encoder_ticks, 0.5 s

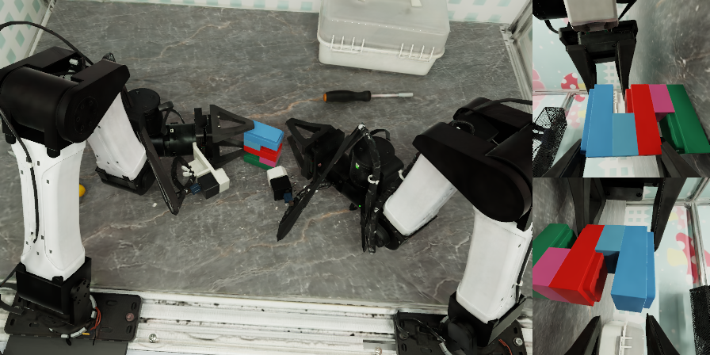R joints 38 112 24 81 -5 -90, 323 -29 82, 72 68 -14, 10 10 99, 40. L joints -16 123 33 82 64 96, 316 60 71, 19 -98 -7, -3 6 -100, 61. Camera -130 15 700, 50 0 -87, 6 -100 3
2481,3325,2316,2970,1992,1021,40,1869,3446,2425,2986,2772,3136,61

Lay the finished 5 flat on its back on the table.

2480,3314,2316,2982,1991,1024,40,1869,3446,2425,2988,2772,3136,21
